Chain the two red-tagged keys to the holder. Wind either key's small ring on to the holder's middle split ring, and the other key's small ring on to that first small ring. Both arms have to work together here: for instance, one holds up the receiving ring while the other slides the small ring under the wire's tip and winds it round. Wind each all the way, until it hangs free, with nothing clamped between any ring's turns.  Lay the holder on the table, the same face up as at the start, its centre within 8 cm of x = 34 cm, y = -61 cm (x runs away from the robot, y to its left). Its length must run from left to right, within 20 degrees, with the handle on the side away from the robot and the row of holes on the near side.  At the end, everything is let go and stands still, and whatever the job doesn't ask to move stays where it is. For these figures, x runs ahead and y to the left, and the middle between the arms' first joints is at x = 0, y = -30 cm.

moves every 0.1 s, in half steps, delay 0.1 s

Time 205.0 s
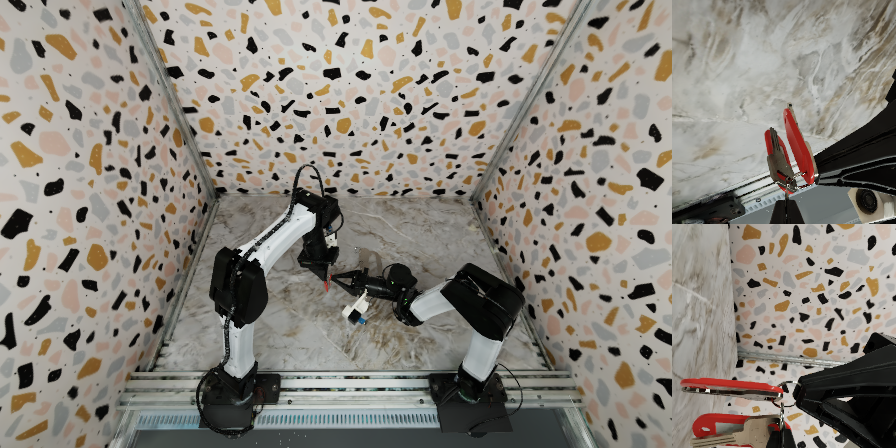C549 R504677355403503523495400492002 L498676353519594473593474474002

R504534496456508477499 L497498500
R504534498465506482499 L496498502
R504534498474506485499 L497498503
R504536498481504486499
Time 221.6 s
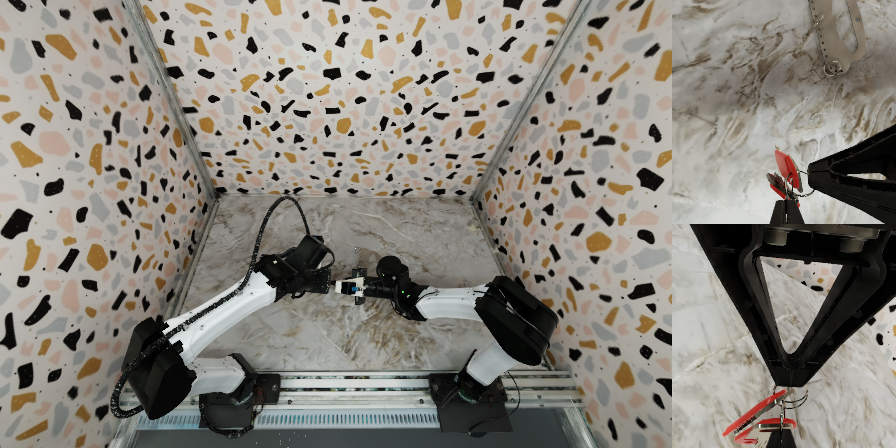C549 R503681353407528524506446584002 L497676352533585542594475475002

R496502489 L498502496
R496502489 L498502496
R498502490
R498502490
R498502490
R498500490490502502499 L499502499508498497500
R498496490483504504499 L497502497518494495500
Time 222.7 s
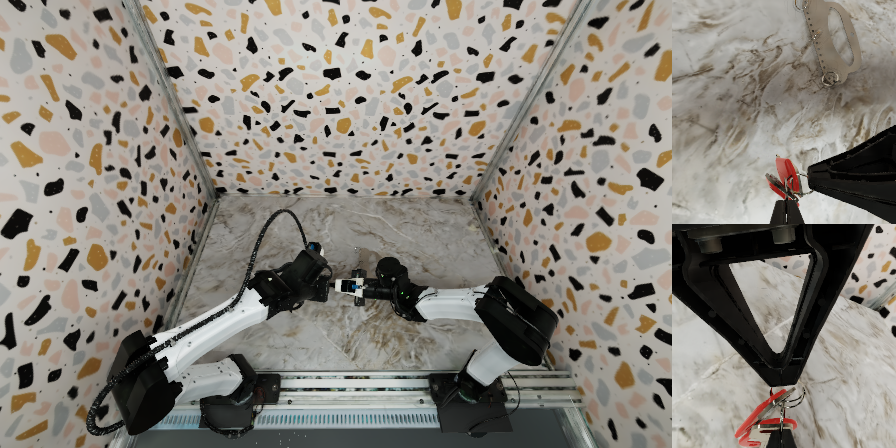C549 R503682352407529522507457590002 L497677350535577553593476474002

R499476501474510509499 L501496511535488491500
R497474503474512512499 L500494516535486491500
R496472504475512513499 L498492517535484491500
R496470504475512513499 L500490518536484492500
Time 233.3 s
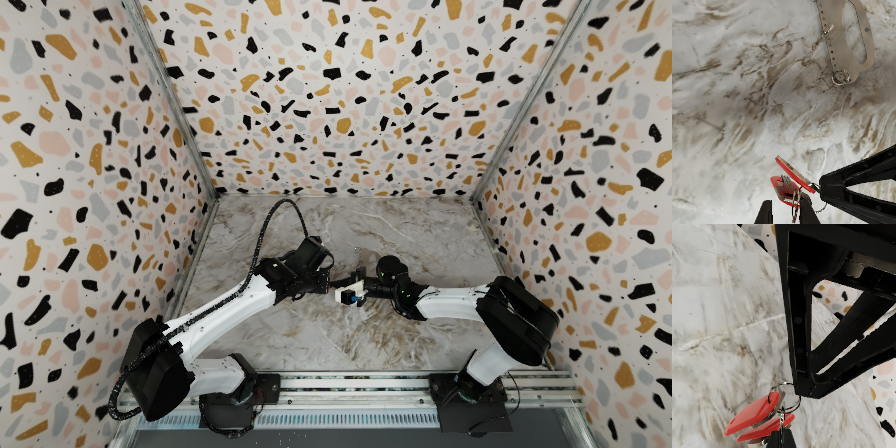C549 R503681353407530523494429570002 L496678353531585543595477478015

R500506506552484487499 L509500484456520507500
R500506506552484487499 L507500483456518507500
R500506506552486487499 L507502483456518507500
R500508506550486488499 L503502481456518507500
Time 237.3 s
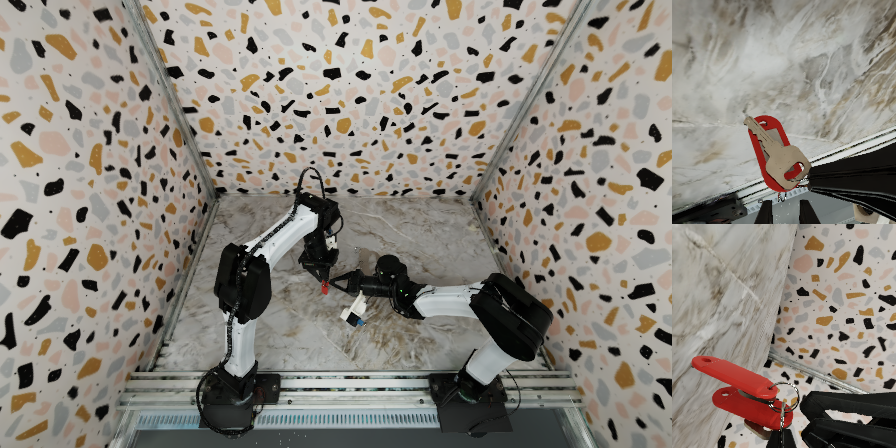C549 R503681354407529524466408480002 L498680354518594470593474475015

L498514496
L498514493
L497512492
L495506493
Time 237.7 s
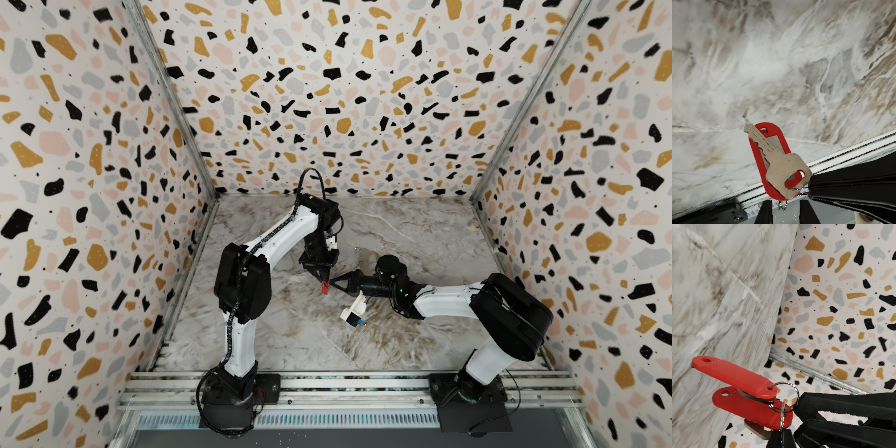C549 R503682354407529523466408481002 L498681355518594470593474475015

L495506493
L495506493
L495504493
L495502493
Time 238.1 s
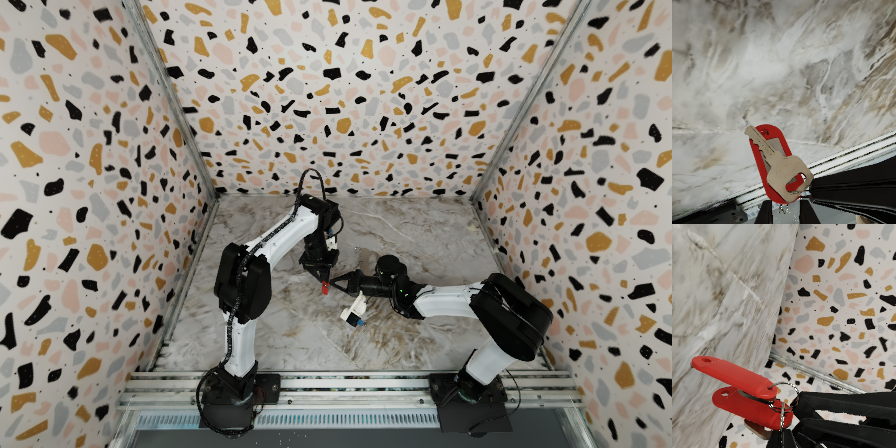C549 R503682354407529523466408481002 L498682354518594470593474475015

L496500496
L497500497
hold
hold
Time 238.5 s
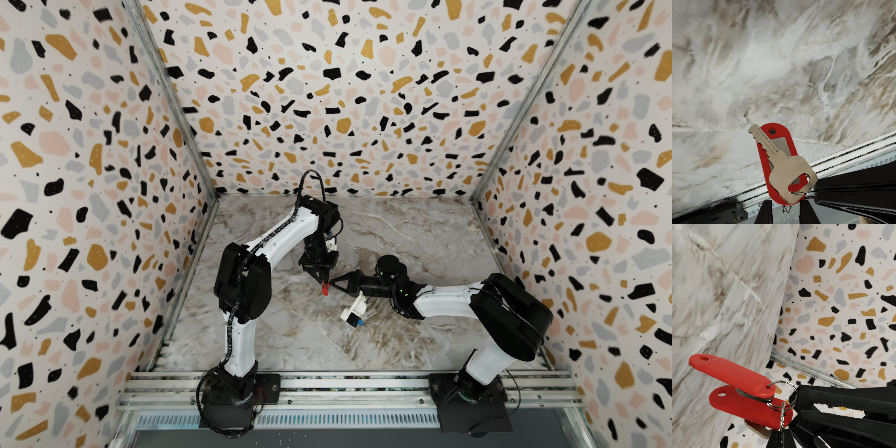C549 R503682354407529523466408481002 L498682354517594469593475475015

hold
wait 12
L503500497
L502502494
L502502494
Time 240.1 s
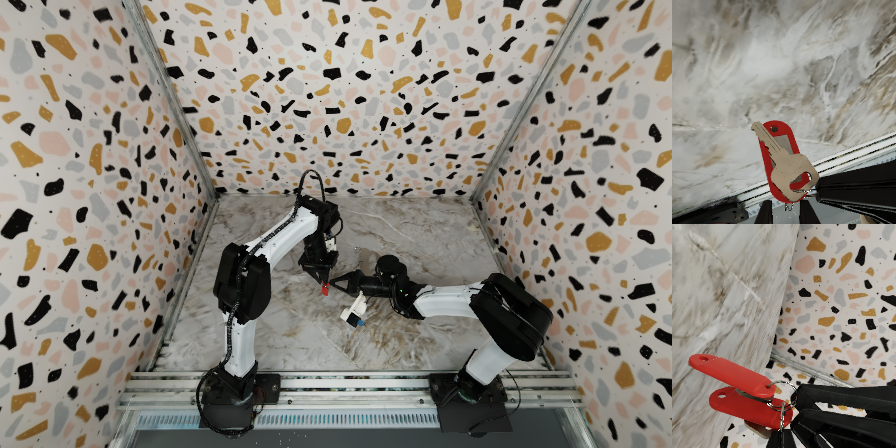C549 R503682354407529523466408481002 L498682354517594470594475475015

L502504494
L505504497
L507504498
L506502500
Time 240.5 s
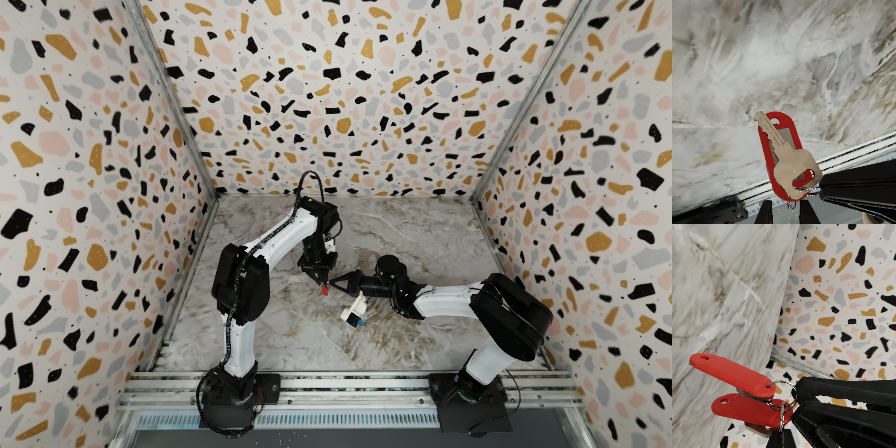C549 R503682354407529523466408481002 L497683353517594469594475476015

L506502500
L506502500
L506502500
L506502500
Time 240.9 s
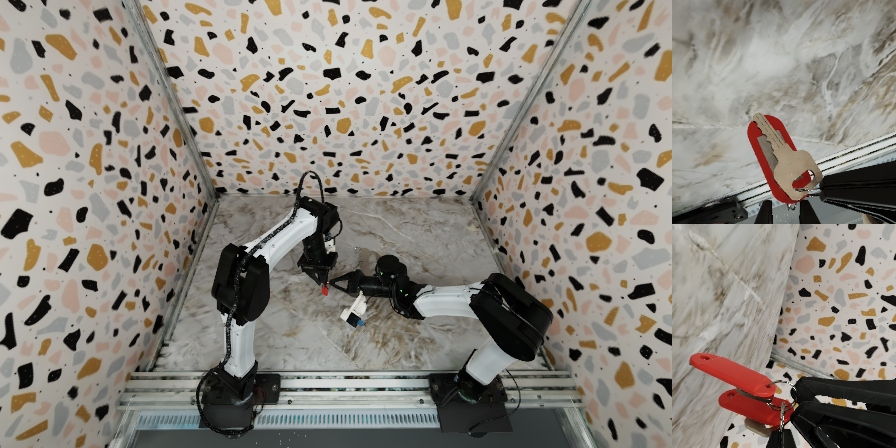C549 R503682354407529523466408481002 L497683353517594469594475476015

L506500500
L506500500
L503500500
hold
hold
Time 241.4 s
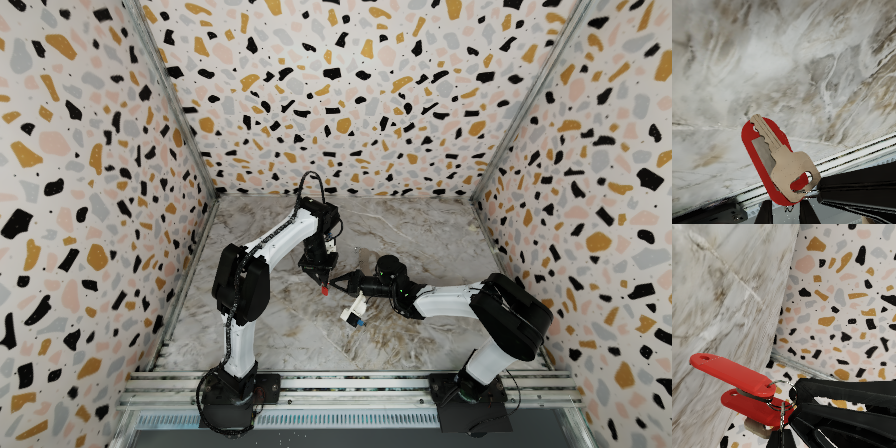C549 R503682354407529523466408481002 L498683353517594470594475475015

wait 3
L501502499
L501504496
L501504496
L503502497
hold
hold
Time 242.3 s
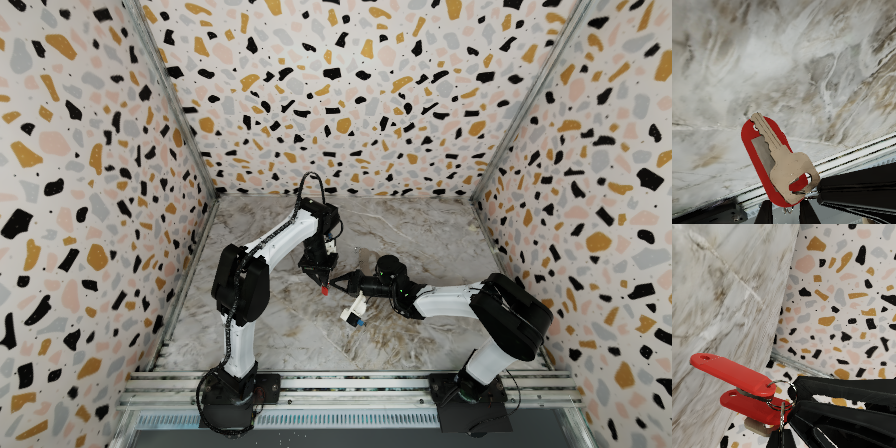C549 R503682354407529524466408481002 L498683353517594470594475475015

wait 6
L500500500499500499495
L500500500499500499495
L500502500499500499495
L496502502500500500495
L496502502501500501495
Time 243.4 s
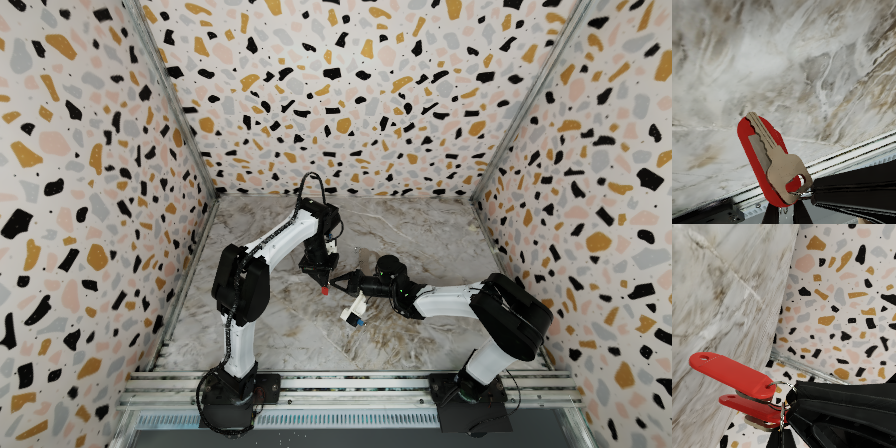C549 R503682354407529524466408481002 L498683352518593469593474476007

L497502503501500501495
hold
hold
hold
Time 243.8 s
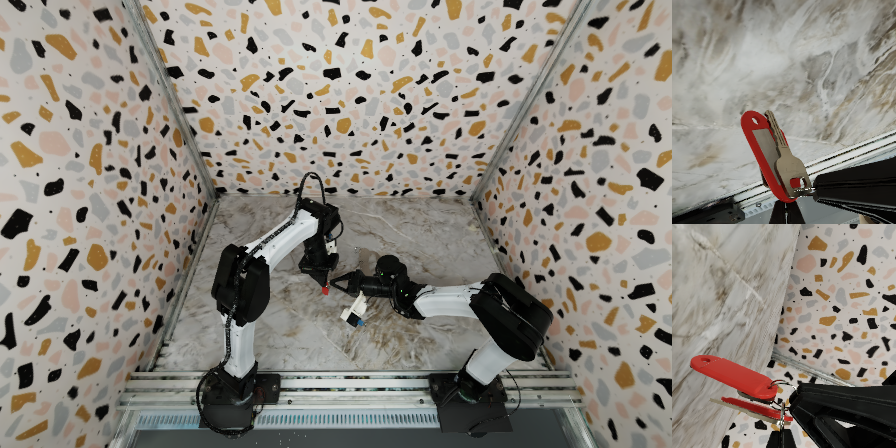C549 R503682354408530524466408481002 L498683352518593469593474476002

hold
L499502501501500501506
L499502501
hold
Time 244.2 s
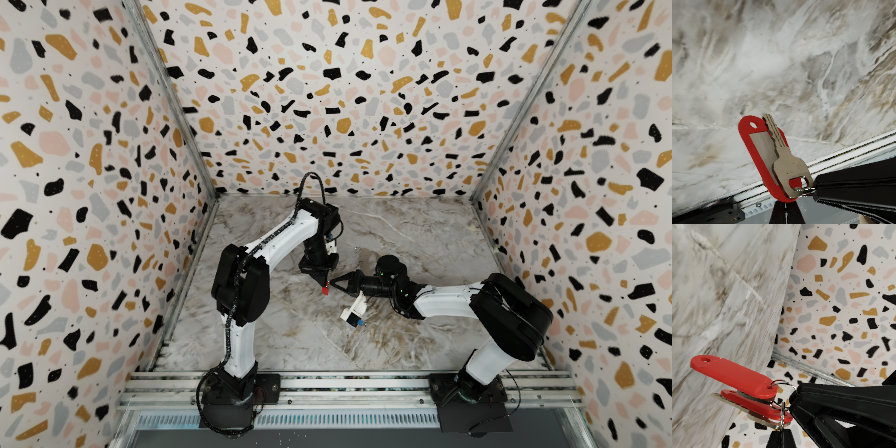C549 R503682354408530524466408481002 L498683352518593469593474476002

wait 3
R500502500490502502499 L499500501511498496500
R501506501479506506499 L499500501521494494500
R501508501471508509499 L499500501531492492500
R504510504465510509499 L500498503534490492500
R506514505462512509499 L502498504535488494500
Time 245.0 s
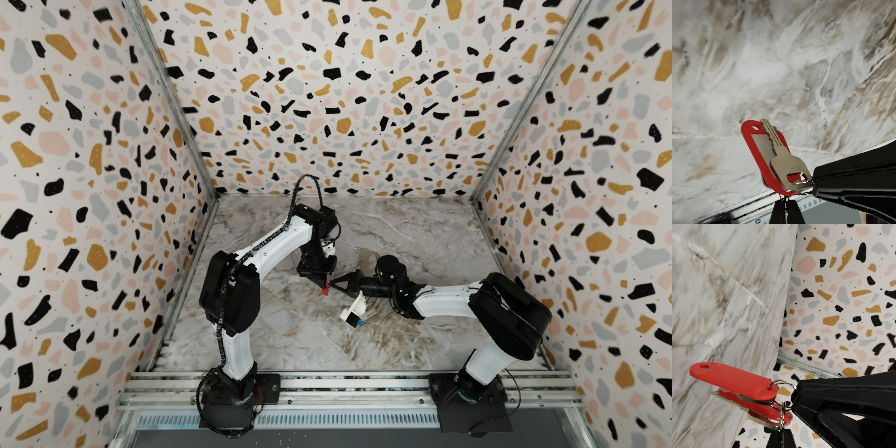C549 R503683354407530522468406489002 L498683351523595479593473475002

R509520508459514510499 L503500505535488494500
R509520508458516508499 L505500507535488494500
R510520509458518508499 L505498510535488494500
R512520508456518507499 L505498510536486492500
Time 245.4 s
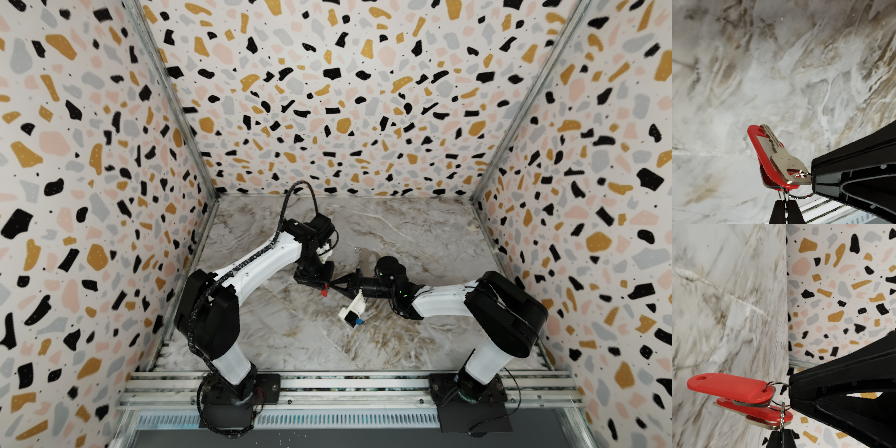C549 R502683353406528520473404509002 L497684350527596500593474474002

R512520508456518507499 L506498508535486491500
R510520506456518507499 L505498507535486491500
R510520506458518505499 L505496510535486491500
R509520505458518505499 L504496511536488492500
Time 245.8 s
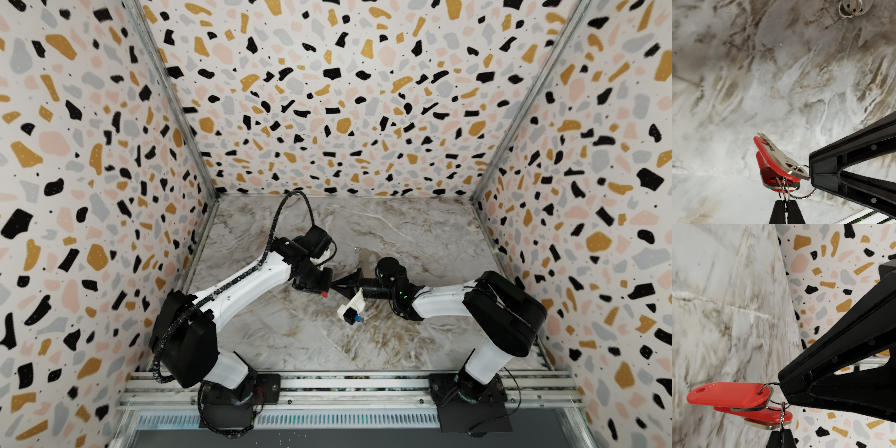C549 R502684353406527520478406525002 L497684349531594516593474474002

R509520505456518504499 L504496511536488492500
R509520502455518506499 L502498513536486492500
R507520501455518506499 L502498513536486492500
R509520502468514503499 L502498513527488494500
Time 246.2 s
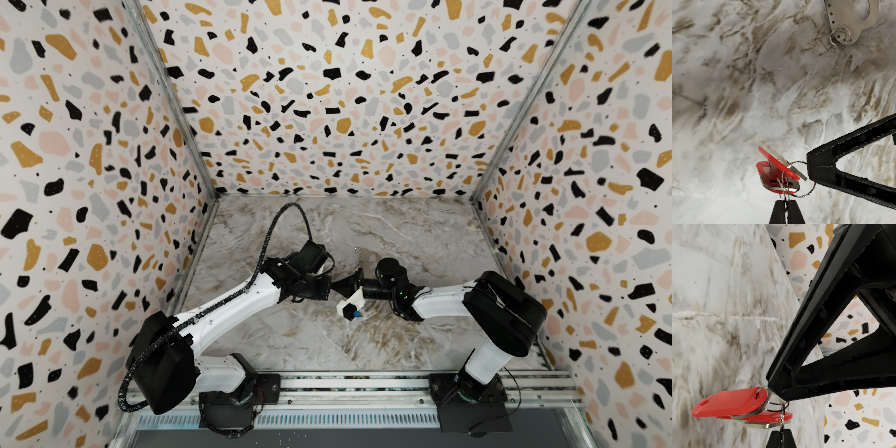C549 R502684353406527520484412544002 L497684349534587534593474473002

R509518505479512500499 L501494514515490498500
R507516507489510498499 L500494516508492499500
R507518504493508496499 L499496513504496501500
R507518504493506496499 L499498510
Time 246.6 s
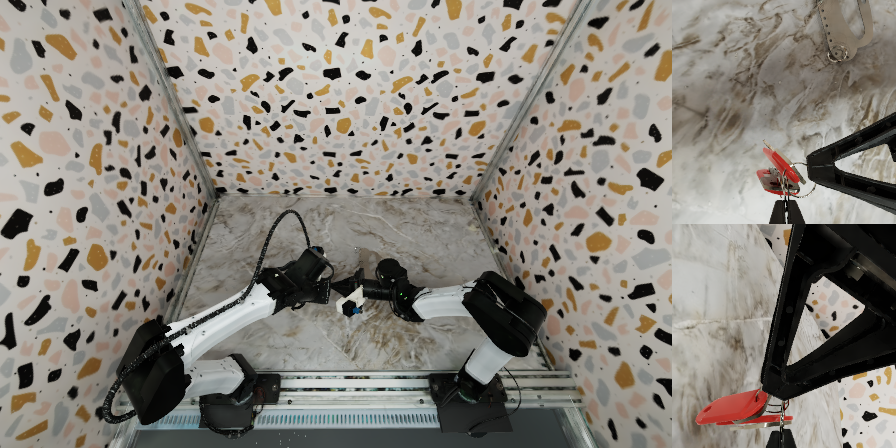C549 R503684353406527521488416552002 L497684349535584542593474474002

R507520504494506495499 L501498508
R507520501494506495499 L501498508
R506520500494504495499 L499498507
R506518500496502496499 L499498507
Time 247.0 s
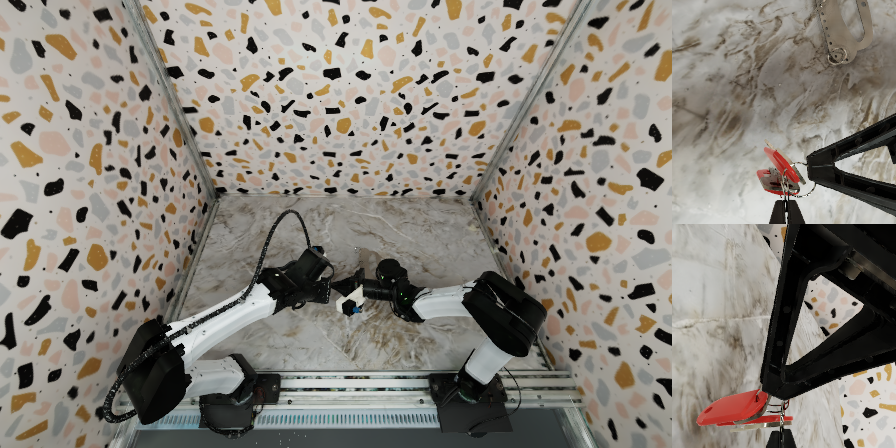C549 R503684353406527522488416553002 L498684349535584542593474474002

R506514500 L498496506
R503512497 L499496504
R501510496 L499494504
R503510497 L499494504
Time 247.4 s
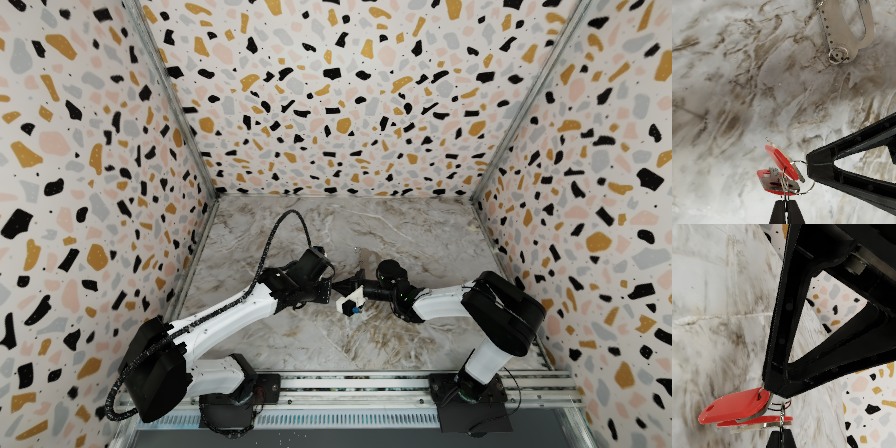C549 R503685353407527523489417554002 L498684349535584542593474474002

R501508499 L499494504
R501508499 L499494504
R501508499 L499494504
R501504499 L500496503
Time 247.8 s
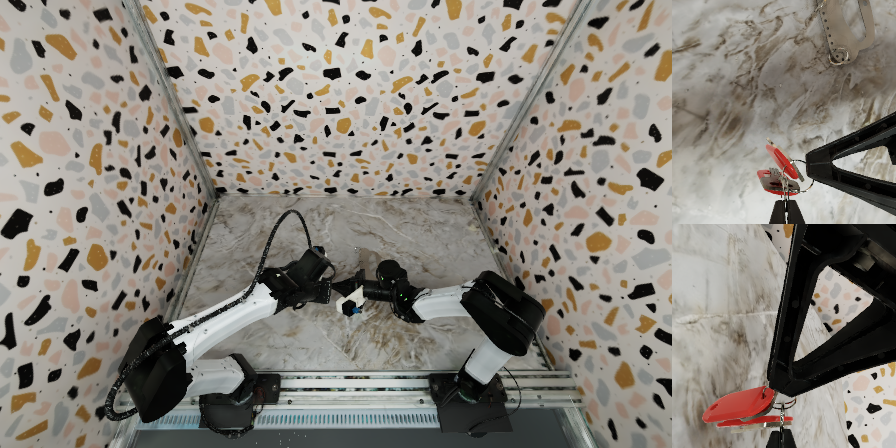C549 R503686353407528523488417554002 L498684350534584543593475474002

R501504499 L500496503
R501504499
R501504499
R501504499
R501504499
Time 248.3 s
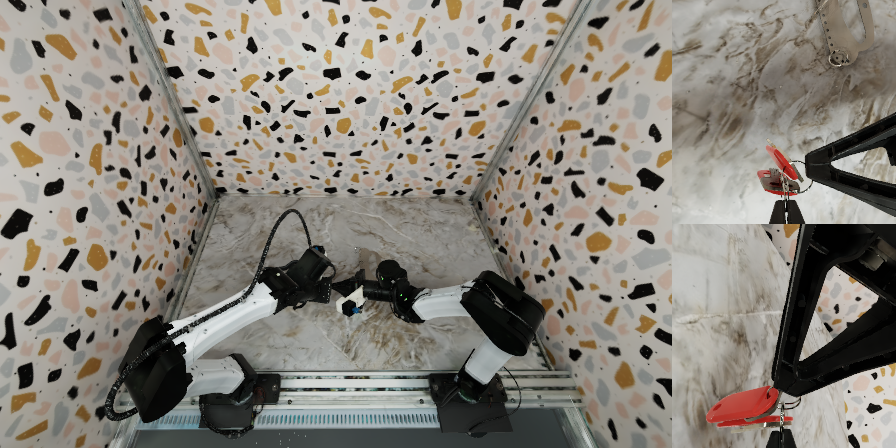C549 R503686353407528523488417554002 L498684350534584543593475474002

R501504499
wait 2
R501504496486504501499 L500500500507498498500
R501506493475508504499 L500500500514496496500
R501508490464510508499 L499500499519494493500
R502508489457512510499 L497500500525492493500
R502504489455514511499 L496498502526490491500
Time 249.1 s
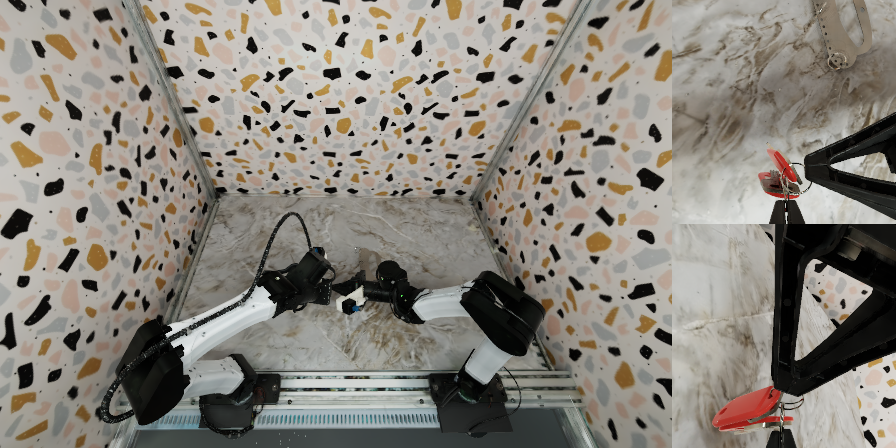C549 R504687352407529522491423563002 L498684349535582546593475474002

R501502490454516513499 L498496506528490493500
R499498492454516513499 L499494510529488491500
R500496494454516513499 L497492513531488492500
R498492496453516514499 L495490514532488491500
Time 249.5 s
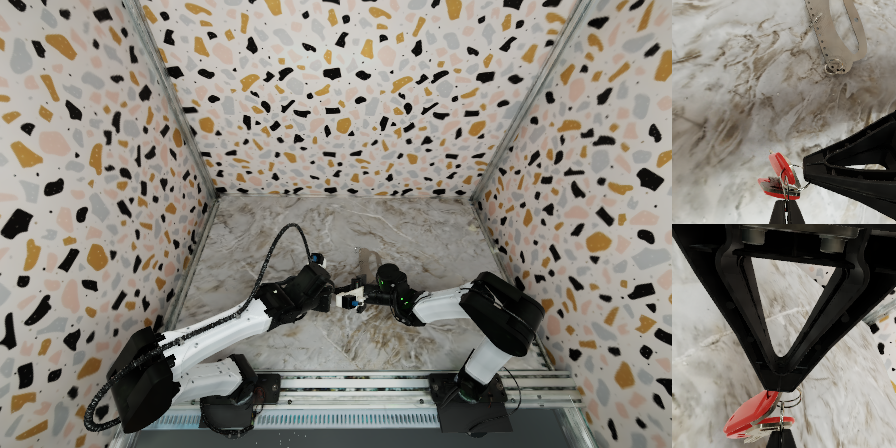C549 R504689351407530522499438579002 L498686348536576554593476473002

R498492493453514514499 L495490514532488491500
R498490493454514516499 L497490513531486490500
R497488492454514516499 L497490513531486490500
R497486492454514516499 L495490514531486490500
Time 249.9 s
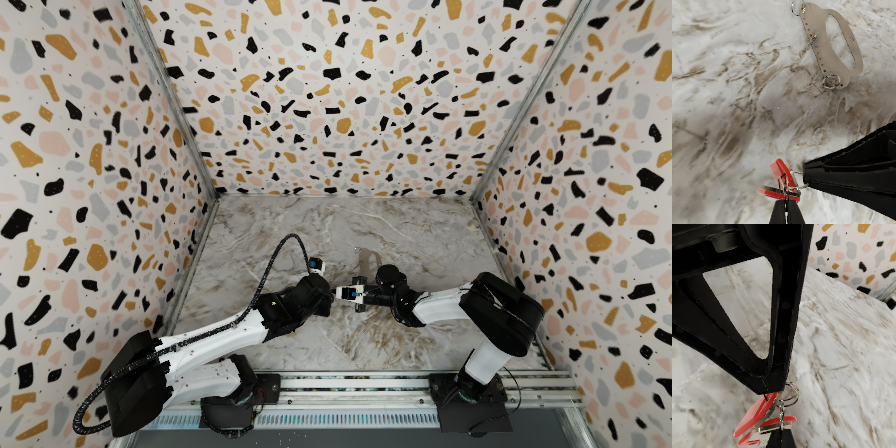C549 R504689351407530522508457590002 L498686348536569563593476472002

R495484490456514517499 L494488513532486488500
R495482490456514517499 L494486513532486488500
R494480489456512517499 L494484513533486487500
R494476489457512518499 L495482514533486487500
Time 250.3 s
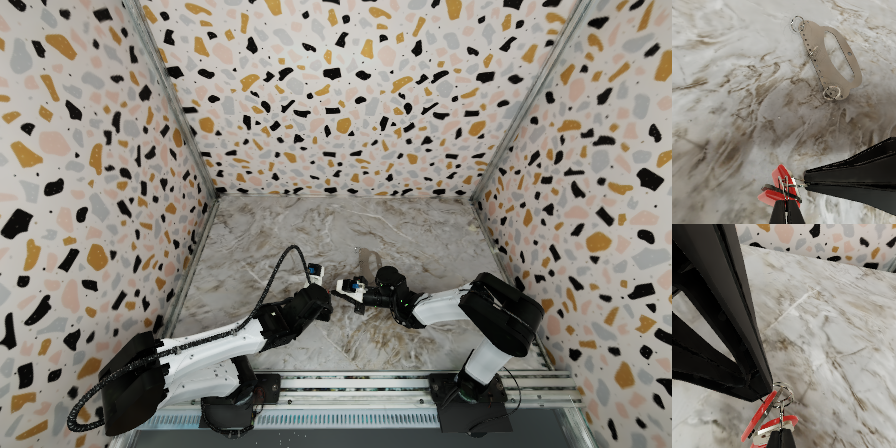C549 R504690350408531523517479596002 L498687347536561571593477472002

R494474489457512518499 L495480514533484487500
R492474488457512518499 L495480514533484487500
R492472488457512518499 L494480513535486485500
R492476488468508515499 L494482513528488487500
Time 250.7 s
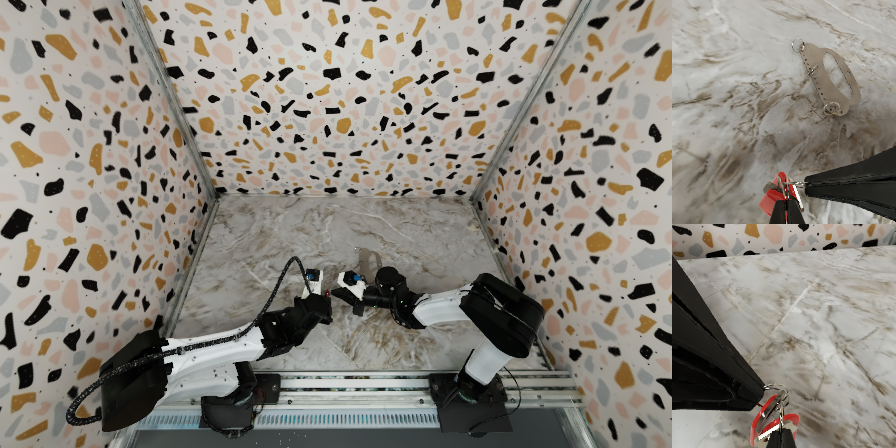C549 R504690350408531524525500597002 L499687348535551578594478473002

R493476486479502511499 L495482512521490492500
R495476488491498510499 L495480512515492495500
R493478486496496507499 L495482509512494495500
R493478486499494507499 L495484509512494495500
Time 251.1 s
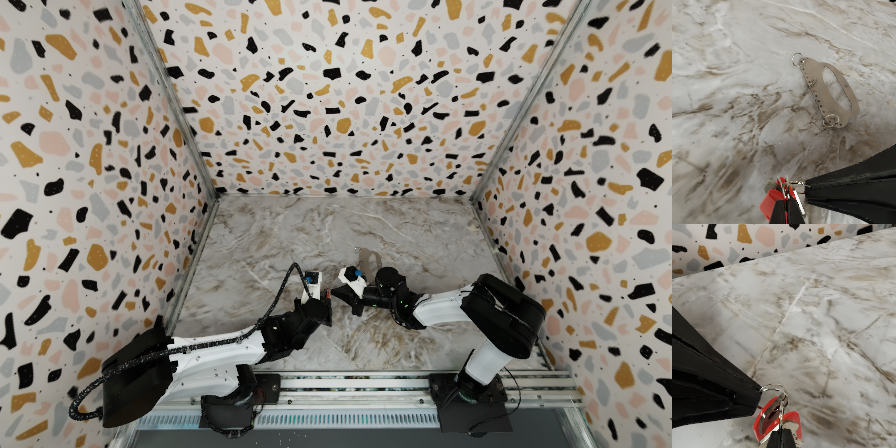C549 R504690350408531525530512595002 L499687348535546582594477473002

R493478486500494506499 L495484509512494495500
R493482486500494506499 L493486507510494495500
R493486486502494504499 L495490506507496495500
R493492486500492503499 L495496503
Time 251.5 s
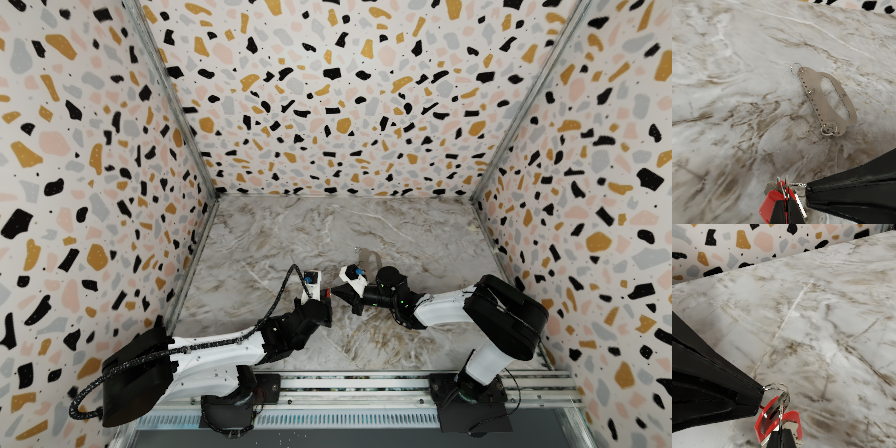C549 R504688350408529526531513594002 L499685349535542584593476473002

R493494486500492503499 L495498503
R493494486500494503499 L495498503
R498496493 L494504500
R497496495 L494504500
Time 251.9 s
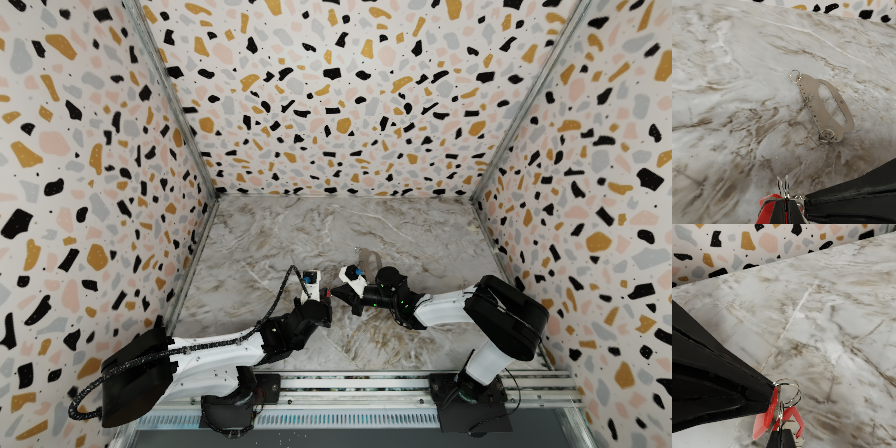C549 R504688349407529525529513595002 L499684349535540585593475473002

R497496495 L496506499
R497496495 L494506500
R498496493 L494506500
R498496493 L496506499
R498498493 L496506502
R497498495 L496508502
R497498495 L494508500
R499500499 L499508499
R500500503 L501508499
R500502506 L501508499
R502504510 L501508499
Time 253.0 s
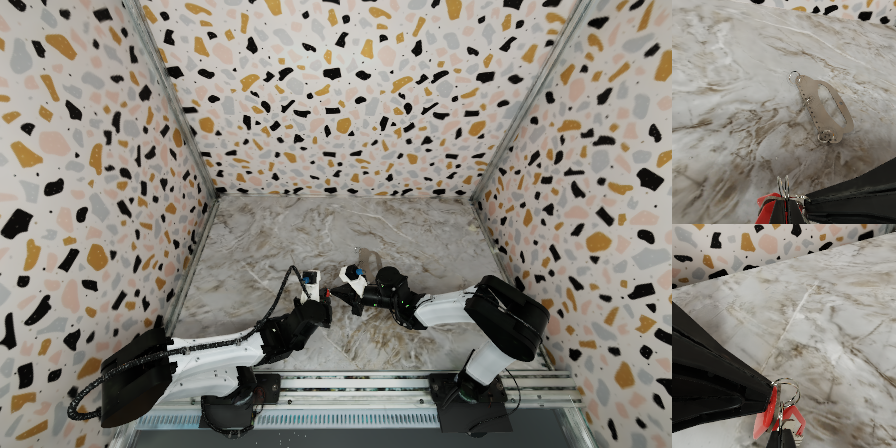C549 R504687349407529525529514595002 L499684349535540585593475473002

R502504510 L500508500497500503514
R502504510 L499510499497500503514
R499504510 L503510497496502502509
R500500521506504500499 L515512489493508499500
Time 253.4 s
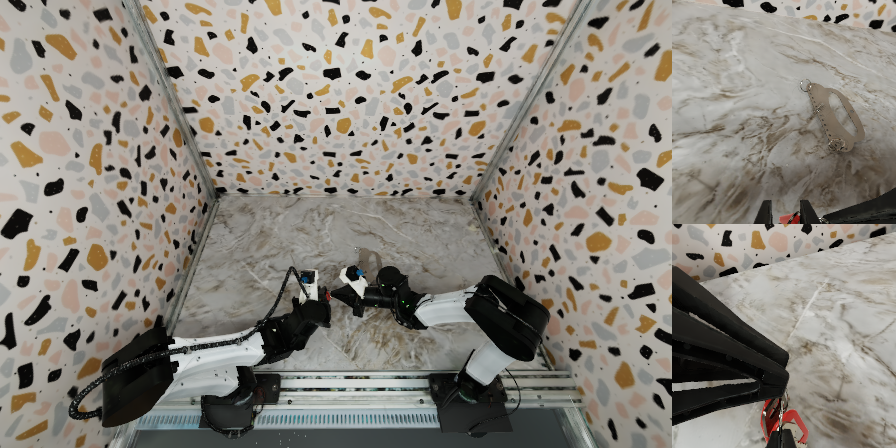C549 R504688347406529518524516596002 L496684350529538588595477478015

R502500528508508499499 L518512489493510499500
R503500532508512499499 L518510489493510499500
R502498531508512499499 L513506485493510499500
R500494527507510501499 L510502482494508498500
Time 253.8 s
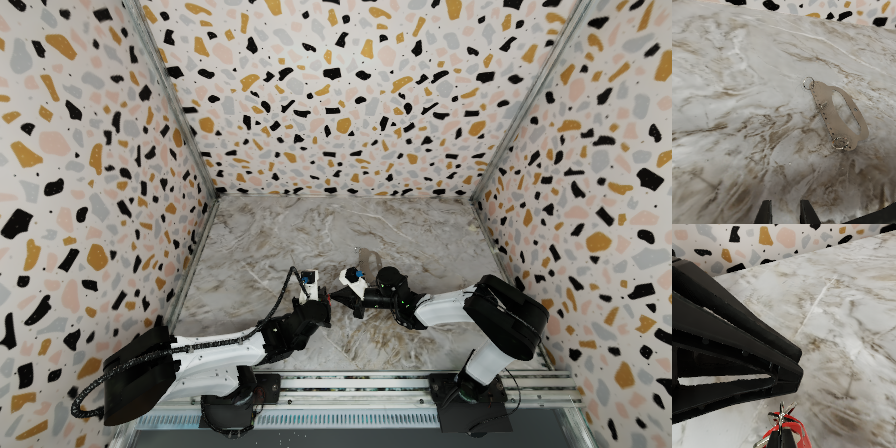C549 R504689346406530518523516596002 L497685350530539587595478478015

R499488523509508502499 L508498485482510503500
R497484519507504504499 L506494490469514505500
R497484516506504505499 L507490495458516508500
R496486510504502504499 L504496496454516510500
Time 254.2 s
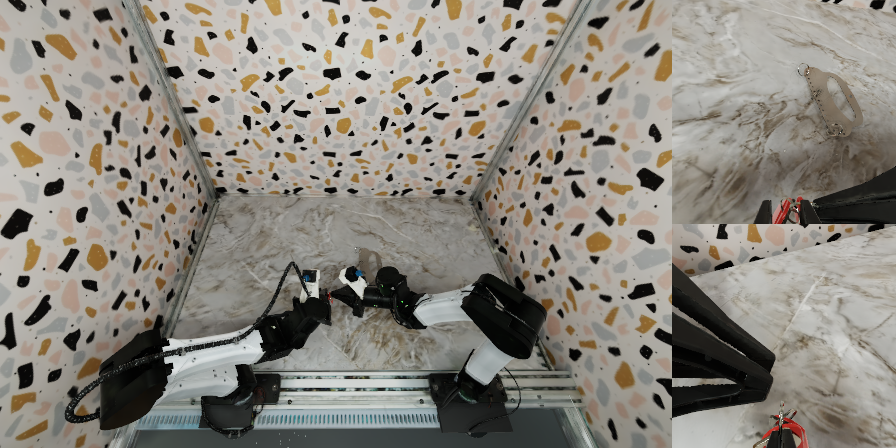C549 R504689349407530521526514595002 L497684349532546583594476476015

R497492503 L503510487448520513500
L502522480444522518500
L503522479442522518500
L504518477443522516500
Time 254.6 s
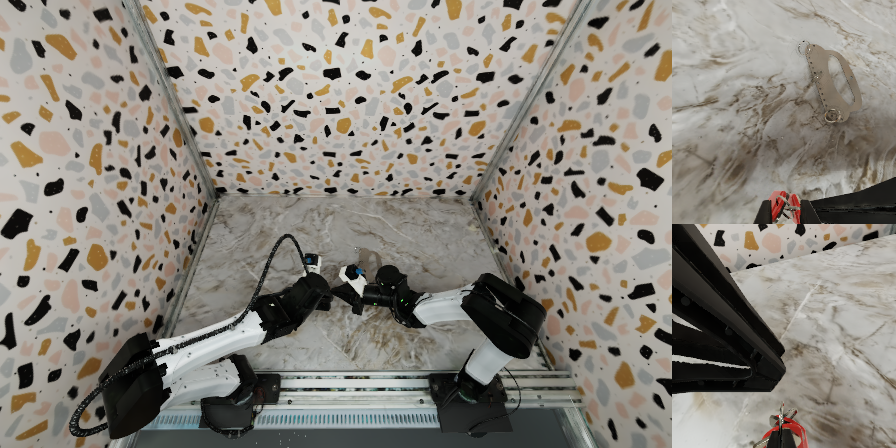C549 R503688350407528523527513595002 L498681352533566567594475478015

L503514476444524515500
L500514476444524515500
L500512476444524515500
L501510474446524513500
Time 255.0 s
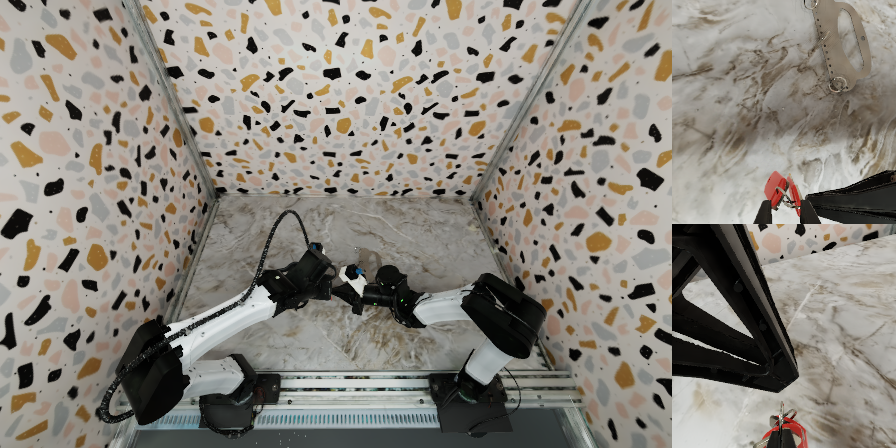C549 R503688350407528523527513595002 L498682353532583546594475479015

L500508473446524513500
L497506470446524513500
L497504470444524512500
L495504469444522512500
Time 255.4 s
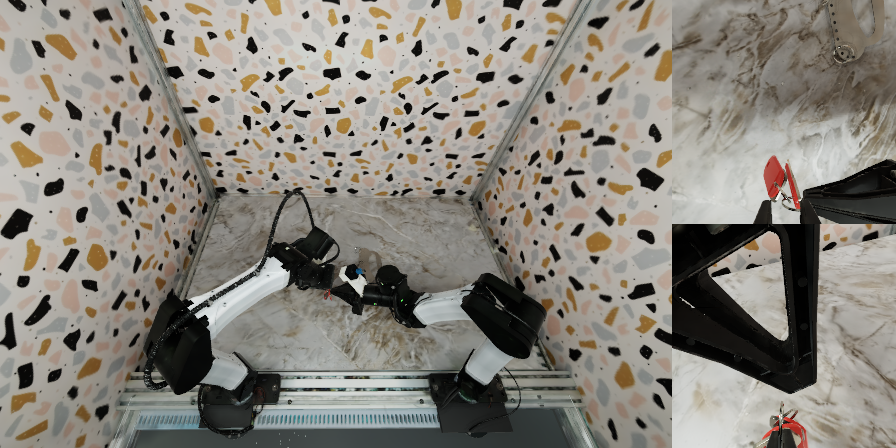C549 R503688350407528523527513595002 L499682355529593524594476478015

L494504468444522512500
L494504465443522513500
L492502464441522512500
L491502462440520514500
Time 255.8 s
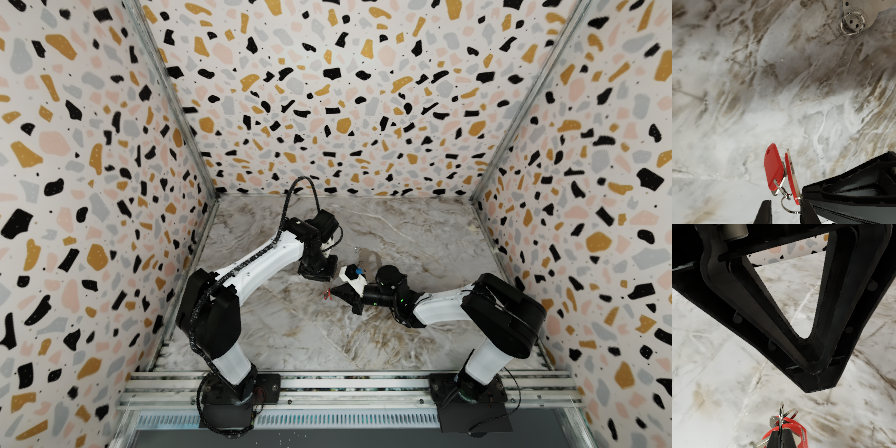C549 R503688350407528523527513595002 L500682356525597503594476476015

L488500460452516509500
L486498456465510506500
L486494456476508503500
L491490462483504501500
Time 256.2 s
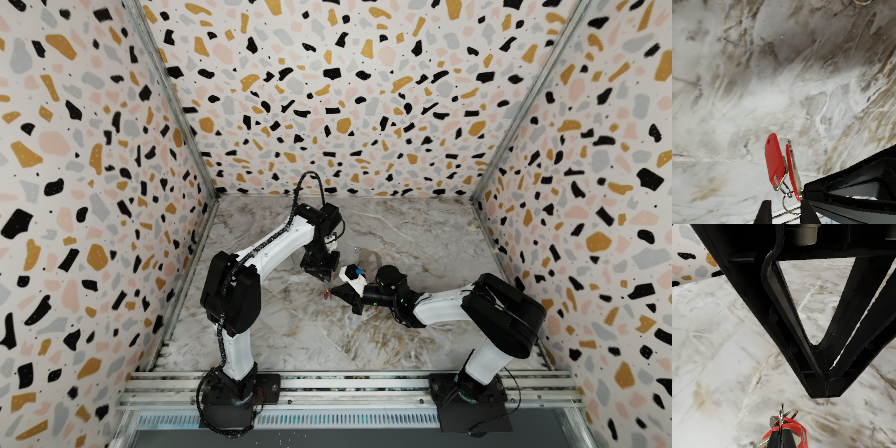C549 R503688350407528523527513595002 L500683356521597486594476475015

L494490471486504501500
L496490475487502499500
L496492478490502499500
L498496485493502499500
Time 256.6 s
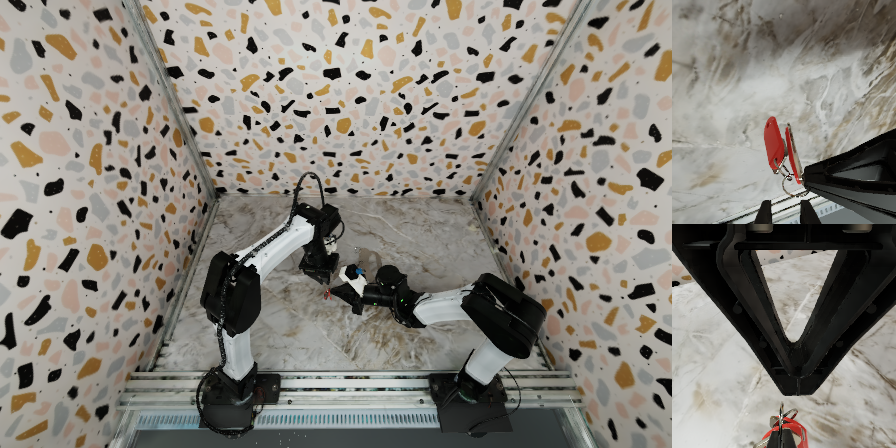C549 R503688350407528523527513595002 L499682354520596482594475475015

L497498492
L498500496
hold
hold
